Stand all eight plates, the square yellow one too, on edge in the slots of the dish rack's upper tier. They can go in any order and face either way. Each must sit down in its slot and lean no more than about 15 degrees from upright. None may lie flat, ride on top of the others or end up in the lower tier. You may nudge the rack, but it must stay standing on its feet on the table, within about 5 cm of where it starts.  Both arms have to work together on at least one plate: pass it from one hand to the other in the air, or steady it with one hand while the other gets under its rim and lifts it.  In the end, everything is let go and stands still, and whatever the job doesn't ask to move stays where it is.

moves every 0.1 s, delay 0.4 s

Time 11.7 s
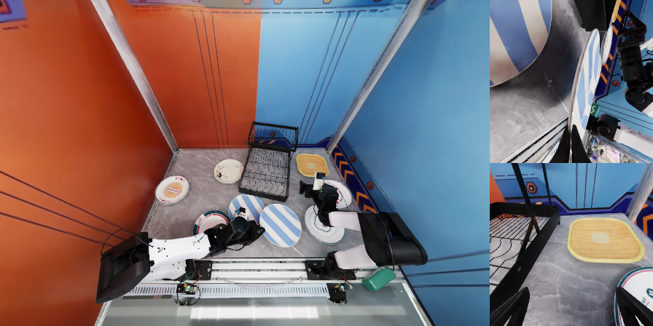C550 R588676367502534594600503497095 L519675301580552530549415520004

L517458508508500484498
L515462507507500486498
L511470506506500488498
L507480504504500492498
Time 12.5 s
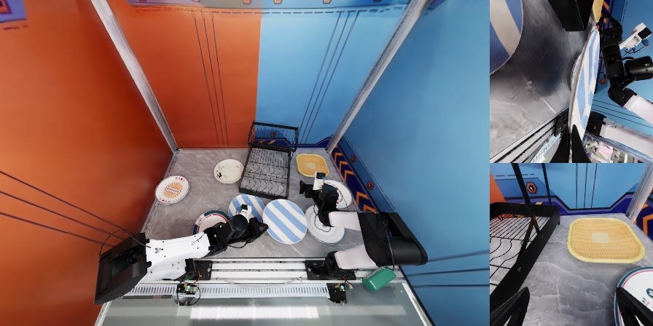C550 R588676367502534594600503497095 L522667303585542532539409515004

L499503500
L499504500
L499504500
L499504499
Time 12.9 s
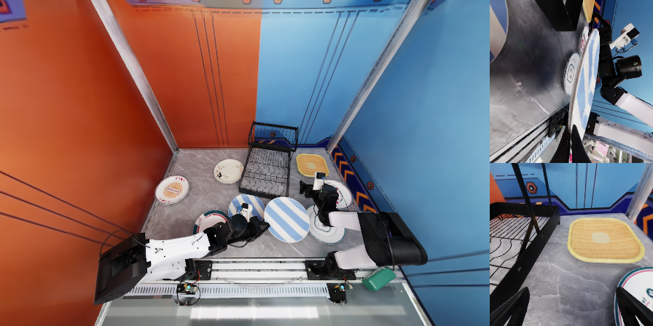C550 R588676367502534594600503497095 L523664303586538533536408514004

L499504499
L499504499
L499504499
R507487505504503501460 L500503501
R515475510507506501460 L500501503500500502498
R520463514511509502460 L501500504
R518463514511508502471 L501500504
R519457514513509502481 L502499504500501503498
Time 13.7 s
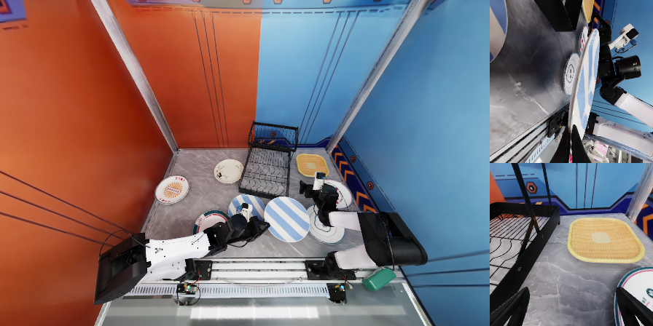C550 R588676367502534594600503497086 L523664303586538533536408514004

R522455513513509502495 L503499504500502503498
R526448514515511503500 L503499505500502504498
R521454511513509502500 L502501503500501504498
R520454508513509502500 L502501502501502504498
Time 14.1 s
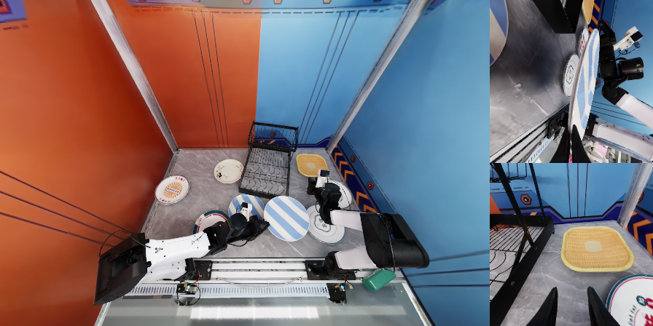C550 R592670369506529596600504492031 L523664304586538533535408514004

R521454506513509503500 L502502503501502504498
R526448507515510503500 L502501504501502504498
R521455506513508502500 L502501503500501504498
R520454503513508502500 L502500503500501504498
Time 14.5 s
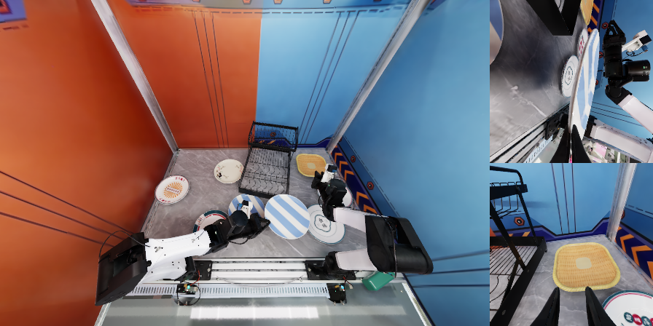C550 R598660373514519597599507485028 L524662306586539533536408514004

R521452501514509503500 L502500503500502504498
R525444500516510503500 L502500504501502504498
R520452500514508502500 L502501503501502504498
R519452498513508502500 L502502503501502504498
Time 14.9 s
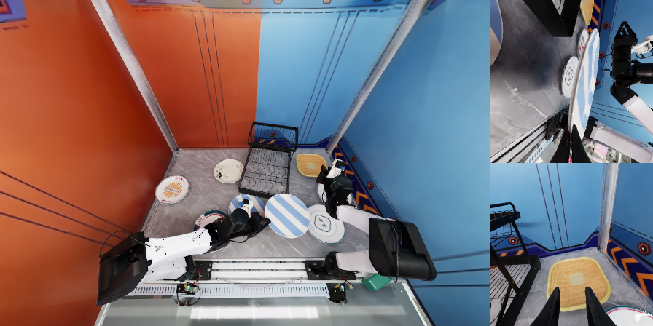C550 R603650374520510597597510479028 L524662307586540533537408514004

R520452496514508502500 L502501503500502504498
R524445494515509503500 L502501504500502504498
R519453494513508502500 L502501503500502503498
R518452492514507502500 L502501503501502503498
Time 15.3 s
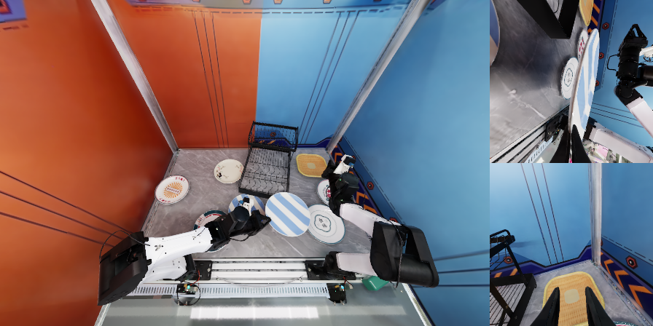C550 R609640375527500596595514473028 L525661308586540532538409514004

R518453490513507502500 L501501502500502504498
R522447487515508503500 L502500503501502504498
R517452489514507502500 L502499503501502503498
R515452487514507502500 L502500503501502503498
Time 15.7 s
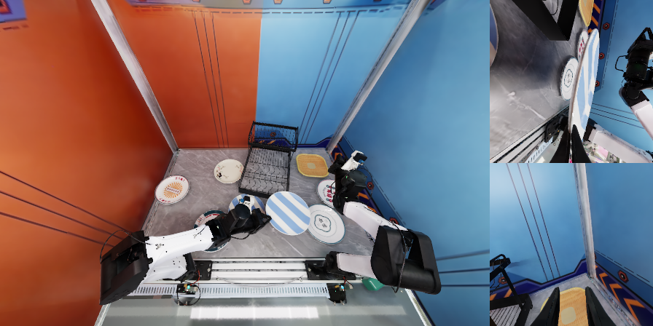C550 R614629374534491594593519468028 L525660309585541532539409514004

R516454485513507502500 L501501503500502504498
R520448482515508502500 L502501503500502504498
R516454484513507502500 L502501502500502504498
R514454482513506502500 L502501502500502504498
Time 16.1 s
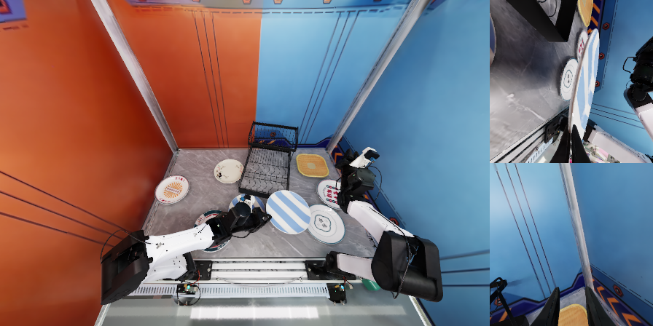C550 R619618372540481590591523465028 L525659310585542532540409513004

R513455480513506502500 L501501502500502504498
R516450476515507502500 L501501503500502504498
R512458480513506501500 L501501502500501504498
R511458478513505501500 L501501502500502504498
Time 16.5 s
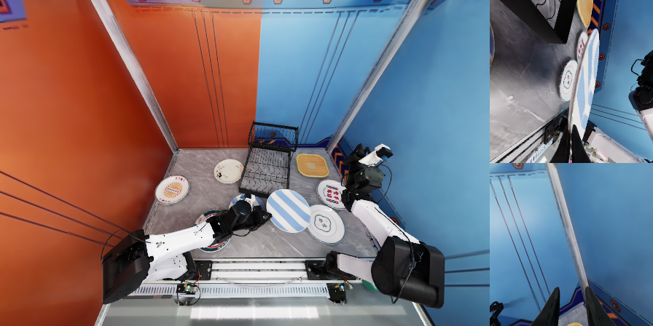C550 R624607368545473585588528462028 L526659312585543532541410513004

R511457476513505501500 L501501503500502504498
R513450472515506501500 L501501504500502504498
R509456476513505501500 L501502502500502504498
R508458474513505501500 L501501502500502504498
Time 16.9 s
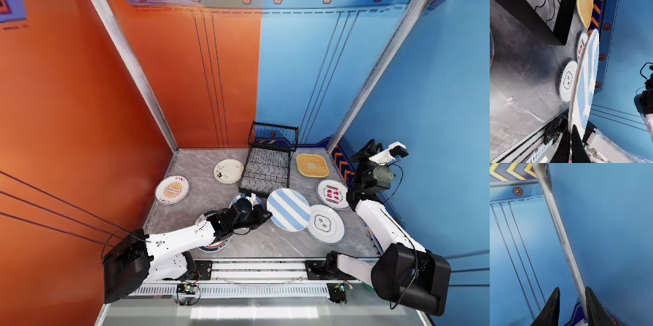C550 R628597364550464579586533461028 L526658313584544532542410513004

R508460473513505501500 L502501501500502504498
R510456468514505501500 L502501503500502504498
R506461473512504501500 L501501502500502503498
R504460470513504501500 L501502502500502504498
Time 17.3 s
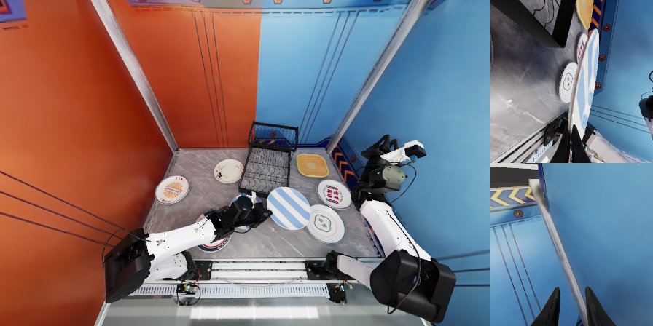C550 R631587358553456572584538461028 L526657314584544532543410512004

R504461469513504501500 L501501502500502504498
R505458466514504501500 L501501502500502504498
R504465471511503500500 L501501502500502503498
R502465469511503500500 L500501502500502504498
